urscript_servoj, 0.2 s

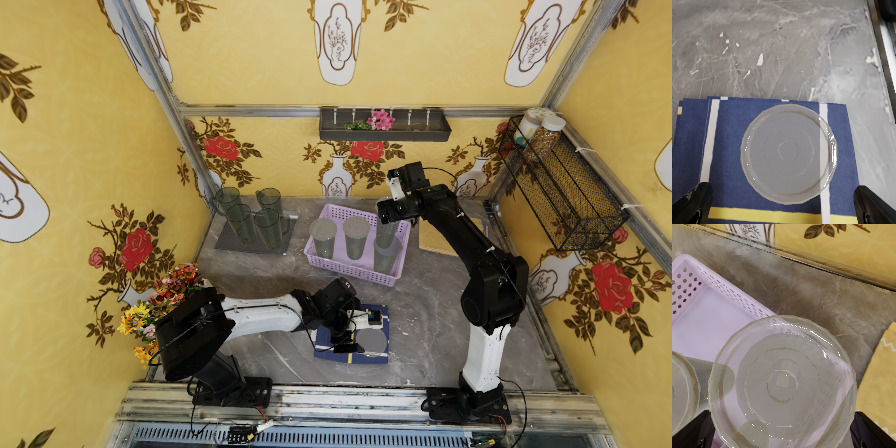R joints 20 114 110 -49 0 0, 490 -123 208, 55 21 -81, 35 -94 0, 86. L joints -57 90 45 -11 22 30, 156 -30 65, -1 -64 -77, -100 4 -1, 90. Camera -120 16 883, 63 4 -78, 6 -100 -1
servoj([0.3565, 1.9939, 1.9156, -0.8636, -0.0020, 0.0080]) # right
rq_move(12) # right
servoj([-0.9869, 1.5704, 0.7790, -0.1845, 0.3841, 0.5292]) # left
rq_move(1) # left

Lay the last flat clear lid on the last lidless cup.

servoj([0.3489, 1.9879, 1.8636, -0.8299, -0.0070, 0.0004]) # right
rq_move(44) # right
servoj([-1.0005, 1.6644, 0.7309, -0.0535, 0.3716, 0.5114]) # left
